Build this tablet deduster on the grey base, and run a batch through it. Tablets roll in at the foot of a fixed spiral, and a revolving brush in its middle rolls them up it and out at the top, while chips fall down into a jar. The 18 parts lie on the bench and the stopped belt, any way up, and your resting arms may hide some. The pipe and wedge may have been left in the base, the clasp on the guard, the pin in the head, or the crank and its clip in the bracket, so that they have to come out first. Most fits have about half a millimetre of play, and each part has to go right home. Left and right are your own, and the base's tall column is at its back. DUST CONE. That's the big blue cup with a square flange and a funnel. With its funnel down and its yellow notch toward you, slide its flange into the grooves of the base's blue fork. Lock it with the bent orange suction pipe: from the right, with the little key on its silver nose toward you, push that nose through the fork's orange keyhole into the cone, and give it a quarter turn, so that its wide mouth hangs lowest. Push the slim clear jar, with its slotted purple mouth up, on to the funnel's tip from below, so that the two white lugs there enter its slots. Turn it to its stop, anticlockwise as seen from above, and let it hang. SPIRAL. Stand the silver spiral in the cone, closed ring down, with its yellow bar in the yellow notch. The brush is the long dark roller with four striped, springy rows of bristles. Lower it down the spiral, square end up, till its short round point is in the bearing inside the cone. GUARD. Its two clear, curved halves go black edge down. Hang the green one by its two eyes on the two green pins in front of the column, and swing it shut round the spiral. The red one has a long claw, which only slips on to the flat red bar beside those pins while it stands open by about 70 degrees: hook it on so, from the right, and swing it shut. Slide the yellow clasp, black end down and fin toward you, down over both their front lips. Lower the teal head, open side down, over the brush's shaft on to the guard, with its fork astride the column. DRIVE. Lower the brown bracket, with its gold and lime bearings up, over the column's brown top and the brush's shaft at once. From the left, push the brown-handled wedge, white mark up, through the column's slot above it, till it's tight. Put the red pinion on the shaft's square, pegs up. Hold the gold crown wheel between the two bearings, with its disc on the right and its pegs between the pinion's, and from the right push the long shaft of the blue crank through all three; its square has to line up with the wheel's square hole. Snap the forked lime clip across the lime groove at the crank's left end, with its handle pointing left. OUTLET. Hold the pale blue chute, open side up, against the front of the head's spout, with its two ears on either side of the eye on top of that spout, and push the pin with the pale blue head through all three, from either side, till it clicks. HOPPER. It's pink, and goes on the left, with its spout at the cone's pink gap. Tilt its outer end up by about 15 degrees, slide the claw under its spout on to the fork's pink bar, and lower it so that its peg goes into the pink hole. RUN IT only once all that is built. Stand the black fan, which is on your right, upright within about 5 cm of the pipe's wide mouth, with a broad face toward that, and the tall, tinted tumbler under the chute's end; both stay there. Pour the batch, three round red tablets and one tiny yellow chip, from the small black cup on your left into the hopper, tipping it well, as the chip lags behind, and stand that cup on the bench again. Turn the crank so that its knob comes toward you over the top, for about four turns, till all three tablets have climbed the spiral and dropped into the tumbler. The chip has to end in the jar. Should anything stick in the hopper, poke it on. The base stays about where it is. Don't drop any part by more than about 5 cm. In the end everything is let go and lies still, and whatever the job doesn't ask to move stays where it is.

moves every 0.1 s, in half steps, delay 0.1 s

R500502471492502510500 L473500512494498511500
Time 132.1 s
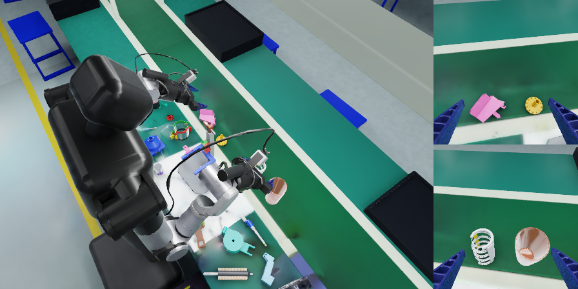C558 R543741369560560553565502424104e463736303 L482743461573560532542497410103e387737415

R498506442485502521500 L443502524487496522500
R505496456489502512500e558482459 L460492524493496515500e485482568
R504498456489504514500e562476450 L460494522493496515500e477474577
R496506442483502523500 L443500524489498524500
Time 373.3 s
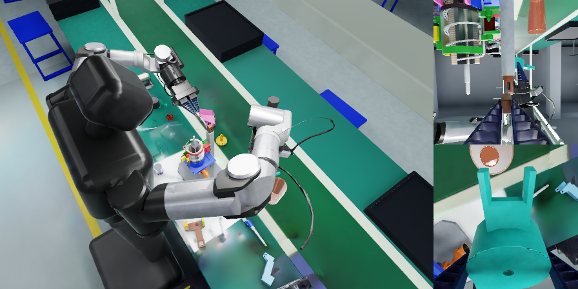C558 R534735356506596473524472407082e514648319 L480727424553536423583500556012e380692465

R515446450465492484490e475450542
R518446455468494485490e474456535
R516452463474496486490e478464528
R515460470482500488490e482472517
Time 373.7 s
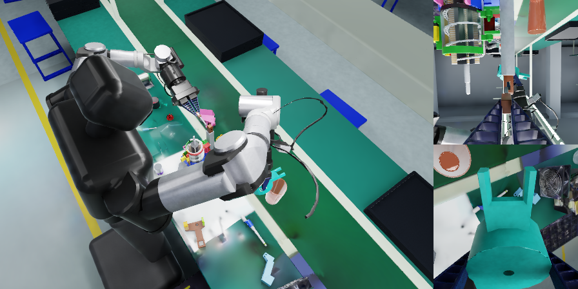C558 R537725348517588455523452415082e510640325 L480727424553536423583500556012e380692465

R508476481489500494490e490484508
R502490492e495494503
hold
hold
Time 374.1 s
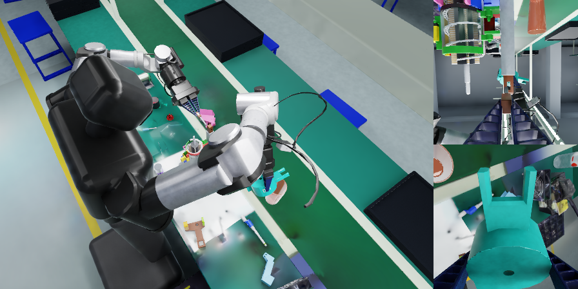C558 R538723346518586452522449417082e509638327 L480727424553536423583500556012e379692465

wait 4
L489500512
L480500524
L475502531503498497490
Re513522487 L473500529506498493490
Re518528483 L472496514514500485490
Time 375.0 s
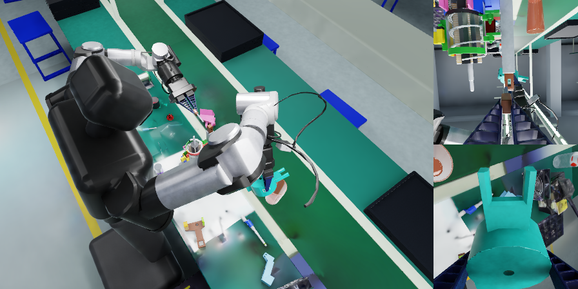C558 R538723346519585451522448418082e509639326 L476727429554535424582496557012e376690465

R498504502 L473490500520500476490
L473488492521498472490
L473490492521498472490
R477494520503498503490e510520492 L477492493517500477490
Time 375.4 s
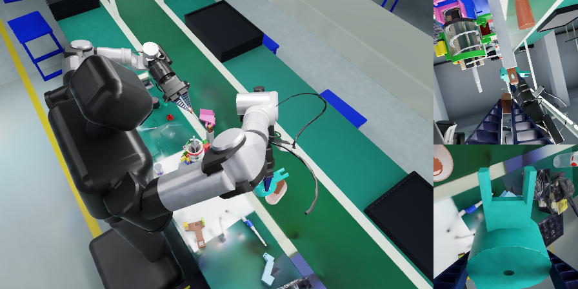C558 R537723346518586452522449417082e511641325 L471725428562535430578471555012e367688463

R455490537508494510490e509516498 L481492494514500481490
R442490549511492515490 L483492494512500482490
R445488545510492512490 L481492494512500482490
R445488545508492512490 L483492494514498483490
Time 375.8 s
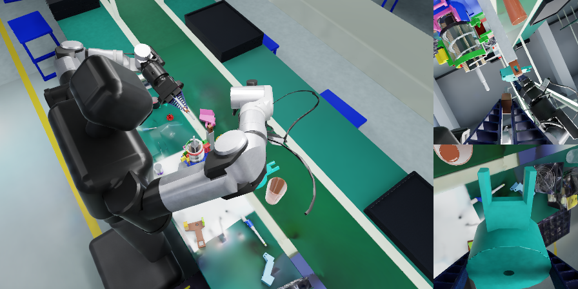C558 R525721356512590458531457415082e510642327 L467723427568532434572452550012e359687460

R445488547510492512490 L483492494514498483490
R447486548510492512490 L483494494514500481490e468516477
R447486548510492512490 L483494494514500481490e469522475
R447486548510492512490 L483492494513500480490
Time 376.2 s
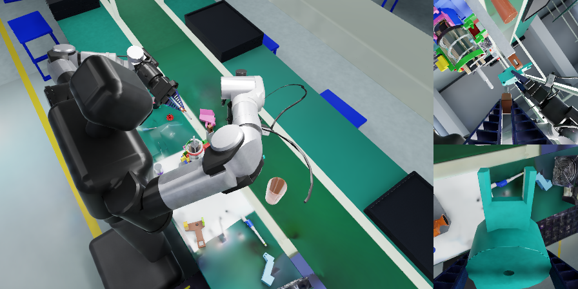C558 R515719364506593463539464415082e509641330 L464721427572529437565439545012e353689456

R447486548510492512490 L483492494513500480490
R445486547510492512490 L483492494514498483490
R445488547510492512490 L483492494514498483490
R447486548510492512490 L483492494514500481490
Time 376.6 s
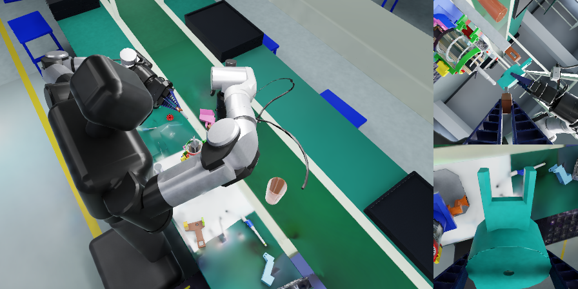C558 R502717374499595470547474416082e507641335 L461719426577525441554425538012e347692450

R447486548510492512490 L483492494514500481490
R447486548510492512490 L483492494513500480490
R445486547510492512490 L483492494512500482490
R445486547512492513490 L483494494514498483490
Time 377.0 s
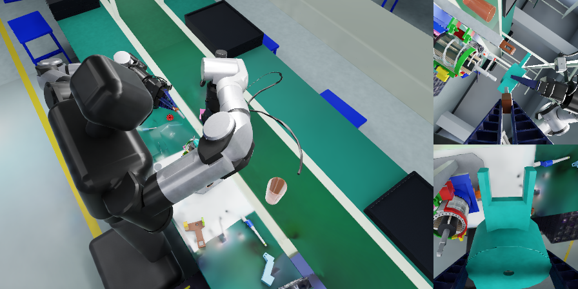C558 R492715383493597475553482417082e504641340 L458718425579520443544416531012e343695445

R445486547511492515490 L483492492514500481490
R447486546509492514490 L483492492514500481490
R452488543508494512490 L487492495512500482490
R459490536508496510490 L487494495509500486490
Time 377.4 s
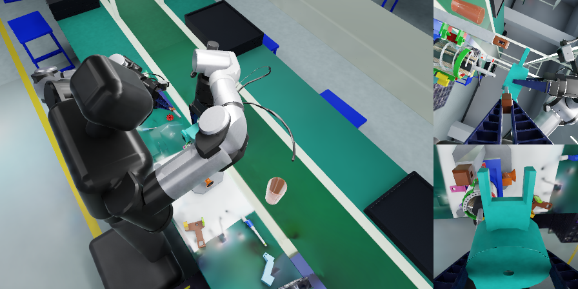C558 R480712392484597481559494419082e501642345 L454716424582514445530407522012e339699438

R467490530507496508490 L488496497508498490490
R482492517505496505490 L492498498505500495490
R492506508 L495498497506500493490
R497516505 L495496497508500492490e498518481
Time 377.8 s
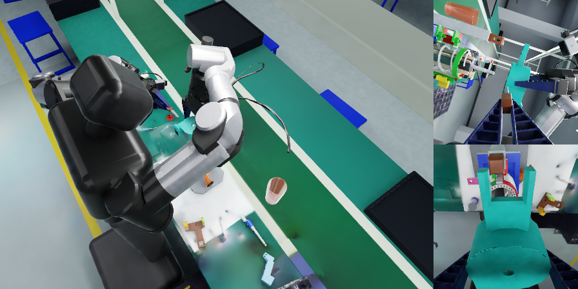C558 R476712396482597483561497420082e500642348 L453715424583511446525405518012e338701435

R497520503 L493498496506500491490
R498516502 L493496496504500493490
R498514502502500502490 L494498499503500495490
R498512502 L496498499505500497490
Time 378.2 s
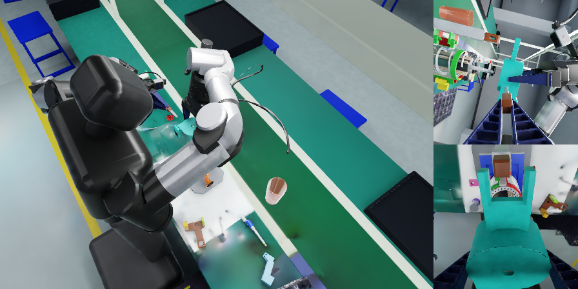C558 R475716397481597484561498421082e500644348 L452715423584509446519403514012e338704431

R500510500 L496498499505500497490
R500508500 L494500499503500495490
R498510502 L495500497503500495490
R498506502
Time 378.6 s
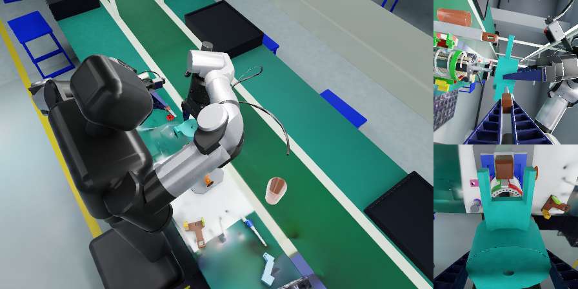C558 R475718397481597484561499421082e500645348 L451714423584507446516402512012e337705430

hold
hold
hold
hold
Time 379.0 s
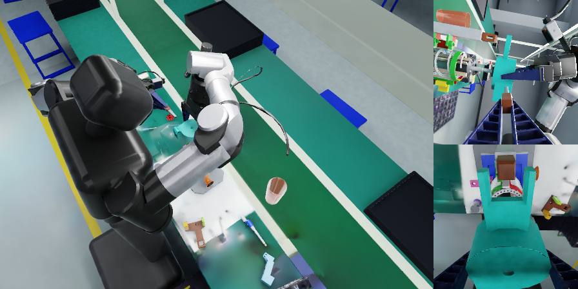C558 R475718397481597484561499421082e500645349 L451714423584507446516402511012e337705430

hold
hold
R505512497
R507526495502498502490
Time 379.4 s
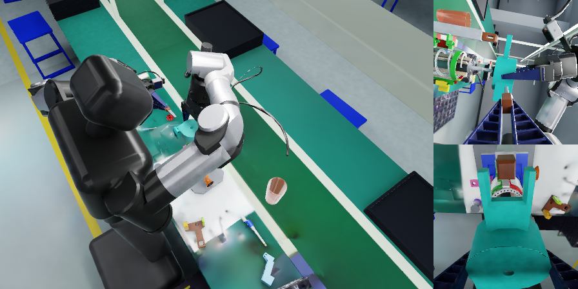C558 R475720397481597484561499421082e501646348 L451714423584507446516402511012e337705430

R505532497
R500528498
R498522498
R498518498
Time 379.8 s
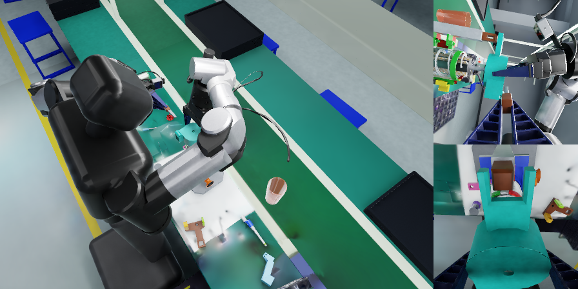C558 R475724396480597484561500421082e502648348 L451714423584507446516402511012e337705430

R500516500
R500514500
R500512500
R500512500
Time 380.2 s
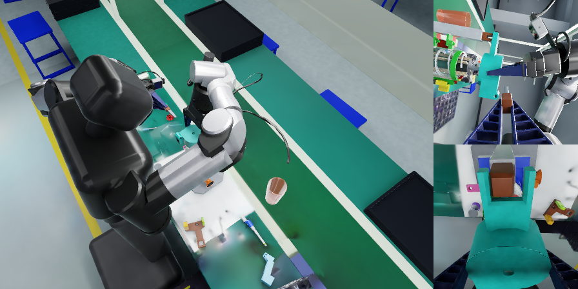C558 R475727396480597484561500421082e503650348 L451714423584507446516402511012e337705430

R500514500
R500510500
R498504498
R500502500
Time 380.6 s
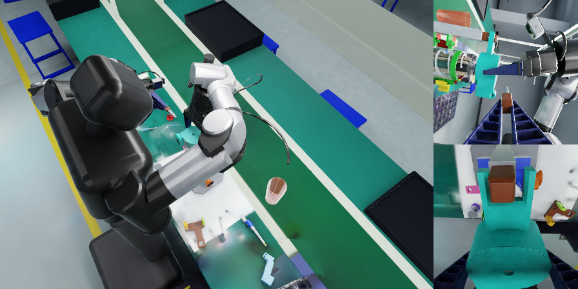C558 R475728396480597484561500421082e503651348 L451714423584507446516402511012e337705430

hold
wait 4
R500504500
R500506500
R498508500
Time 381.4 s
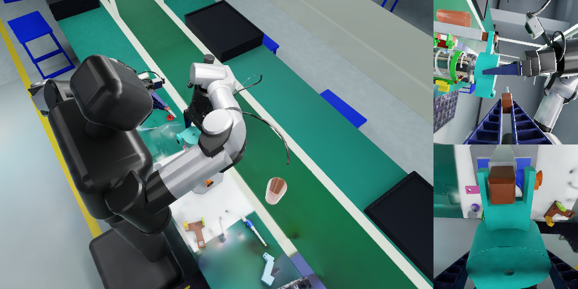C558 R476729396480597484561500421082e503651348 L451714423584507446516402511012e337705430

R498510500
R498510500
R500508498
R498506500
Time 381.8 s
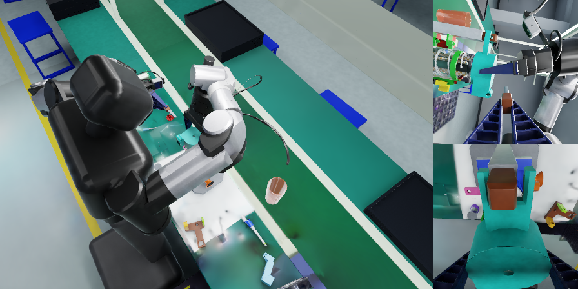C558 R476731396480597484561500421082e503652349 L451714423584507446516402511012e337705430

R496506501
R496506501
R496506501
R496506501
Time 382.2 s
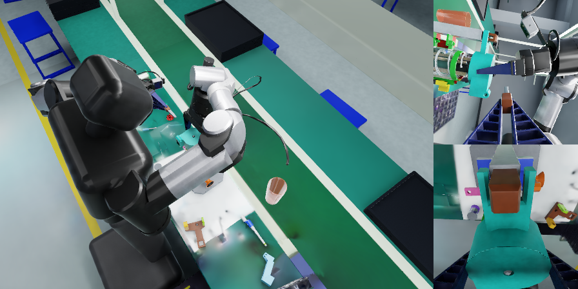C558 R475732397480597484562500421082e503652349 L451714423584507446516402511012e337705430

R498506502
R498508500
R500510500
R500510500
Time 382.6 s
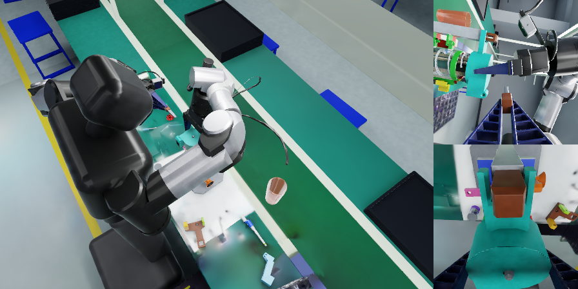C558 R475734397480597484562500421082e503653349 L451714423584507446516402511012e337705430

R498510500
R498510500
R500510500
R500510500
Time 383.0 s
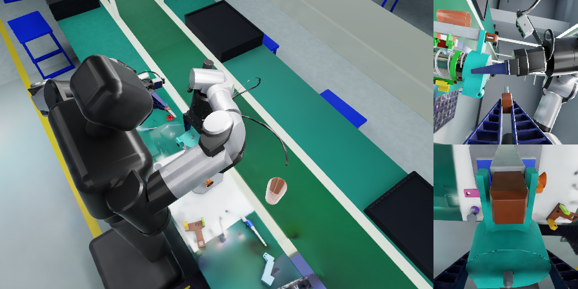C558 R475735397480597484562500421082e503654349 L451714423584507446516402511012e337705430

R500510500
R500506500
R500506500
R500506500
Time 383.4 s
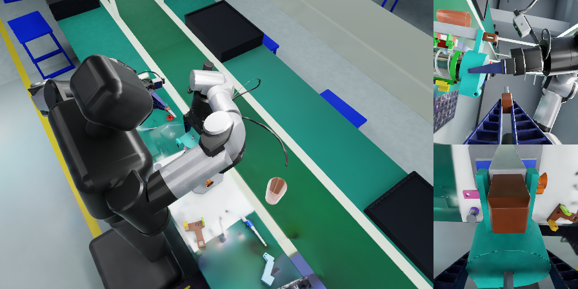C558 R475736397480597484561500421082e503655349 L451714423584507446516402511012e337705430

R500508500
R500508500
R500510500
R500508500
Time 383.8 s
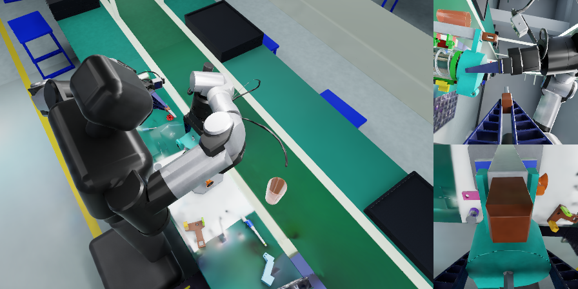C558 R475738397480597484561500421082e503655350 L451714423584507446516402511012e337705430

R500506500
R500506500
R500506500
R500508500
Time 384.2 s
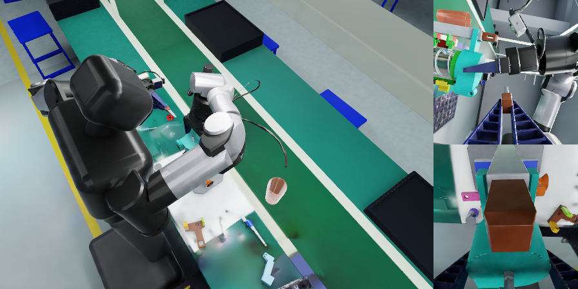C558 R474739397480597484561500421082e503656350 L451714423584507446516402511012e337705430

R502508500
R502508500
R502506500
R502508502
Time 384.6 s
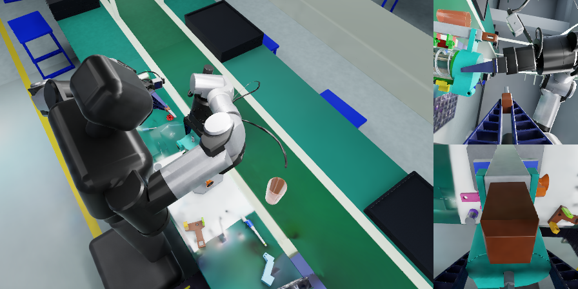C558 R474740397480597484561500421082e503656350 L451714423584507446516402511012e337705430

R502508500
R502508500
R500506500
R500506500
R500506500
R500504500
R500504500
R500504500
R500504500
R500502500
R500498500
R500500500500500500514
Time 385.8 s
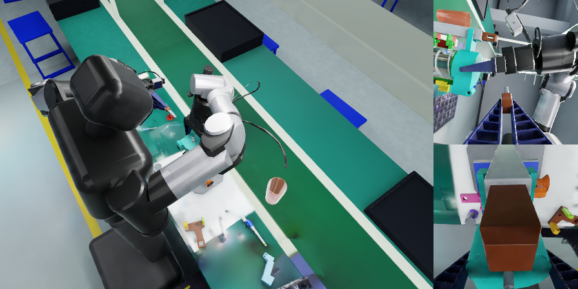C558 R475740397480597484561500421082e503657350 L451714423584507446516402511012e337705430

R500500500500500500512
R500500500500500500509
hold
hold
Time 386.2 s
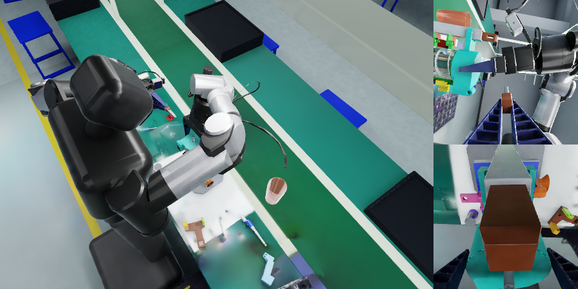C558 R475740397480597484561500421093e503656350 L451714423584507446516402511012e337705430

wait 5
R503480503
R507460506
R512438513
R515428516
R527422508502504500460
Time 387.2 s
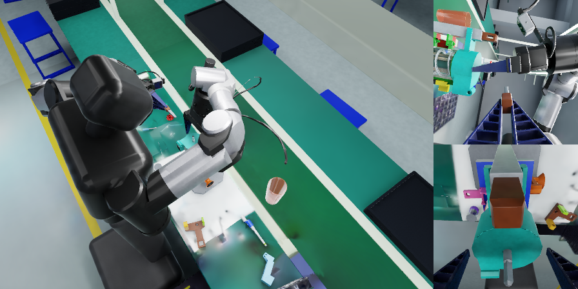C558 R477728398480597484562500421086e503651348 L451714423584507446516402511012e337705430

R535420499504508499460
R551428482509514498469
R558438468510518500488
R553478452509516498500
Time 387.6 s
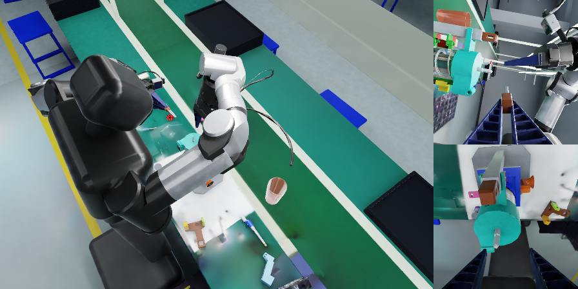C558 R487715395479597490554503416049e505646342 L451714423584507446516402511012e337705430

R540514449508514493500
R520520463503506497500
R512530466501504496500
R514546462504506493500
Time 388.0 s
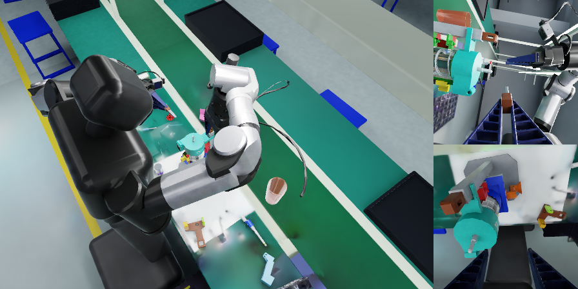C558 R492719388482598496549505413049e511644329 L451714423584507446516402511012e337705430

R517554452502508492500
R514554454503506495500
R515554452503506495500
R515554452501508494500
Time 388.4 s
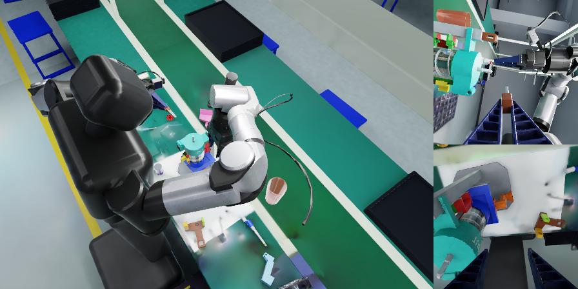C558 R497730379488599500544505410049e514646319 L451714423584507446516402511012e337705430

R510554453501508494500
R508556453503506495500
R506552454501506494500
R500554453501506494500
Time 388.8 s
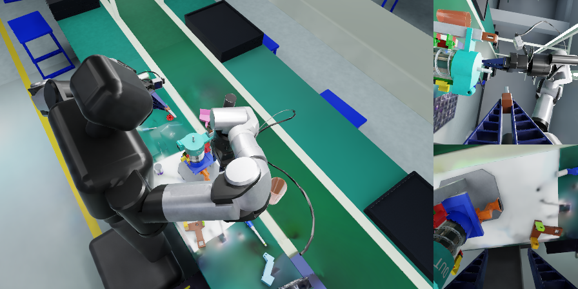C558 R499741370493600502539505408049e516649310 L451714423584507446516402511012e337705430

R496556452501506496500
R494552454500506498500
R489552457500506498500
R485556456498506498500
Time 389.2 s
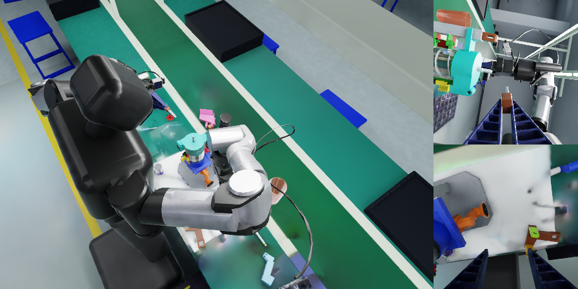C558 R499752361496600504535505407049e516652303 L451714423584507446516402511012e337705430

R483552455498506498500
R478550458498506498500
R473554457
R471554457498504500500e504544480
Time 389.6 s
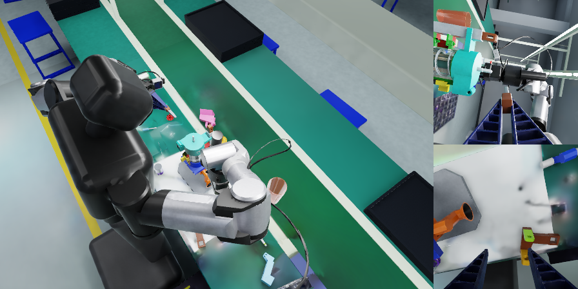C558 R495764352499600503532504405049e517658299 L451714423584507446516402511012e337705430

R471552457496506501500e503550478
R468552460496506501500
R467552462
R464552459498504502500
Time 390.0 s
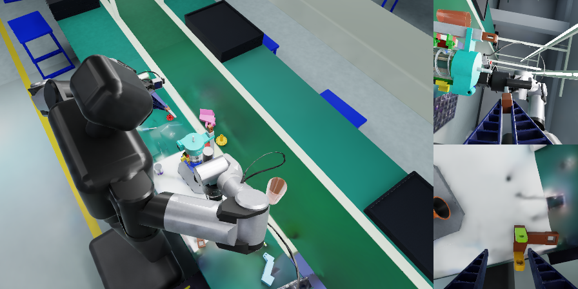C558 R490775344500600502528502404049e517667296 L451714423584507446516402511012e337705430

R468550460e496554479
R470544467498504502500e495554478
R478530477
R486528489
